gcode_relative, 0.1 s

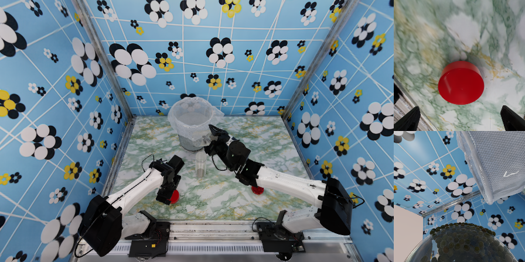R 327 30 330, 86 51 0, -23 38 -90, 64. L 155 208 72, 0 0 -100, 95 -32 0, 92. Camera -118 77 881, 64 0 -77, 0 -100 0

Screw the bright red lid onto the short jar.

T1 G91 G1 X0.2 Y-0.2 Z0.9 A0.3 B-0.2 C-0.1 S22.8
T2 G91 G1 X0.9 Y-0.2 Z-5.2 A0.0 B-0.2 C-0.1 S92.3
